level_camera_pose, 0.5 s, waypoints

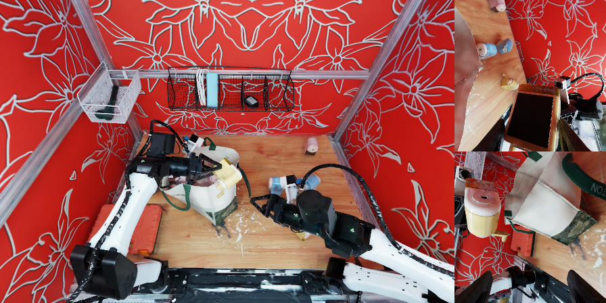R 106 602 302, -75 41 52, 54 83 12, 79. L -37 554 402, 95 30 13, 32 -91 -26, 55. Camera 880, 0 76 65, 100 0 0
R526651326425541552554583512079 L491638351595530513532409474055

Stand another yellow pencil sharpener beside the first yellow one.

R523644329423519560532594511080 L492640348596526509527407477015
